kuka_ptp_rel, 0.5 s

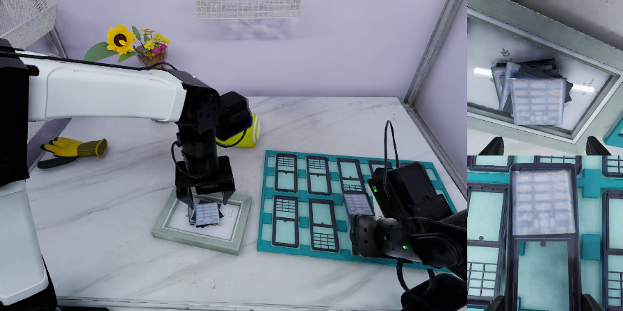R joints 26 30 17 -45 14 24, 169 -265 59, 56 1 -83, -2 -100 -2, 54. L joints -47 106 80 -64 1 -58, 227 49 81, -1 -2 -100, 18 -98 2, 61. Camera -148 -32 558, 73 5 -68, 5 -100 -2

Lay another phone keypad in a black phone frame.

R: PTP_REL {A1 -0.18, A2 1.24, A3 -1.31, A4 1.81, A5 1.17, A6 2.27}
R: GRIP(40.1)
L: GRIP(62.0)
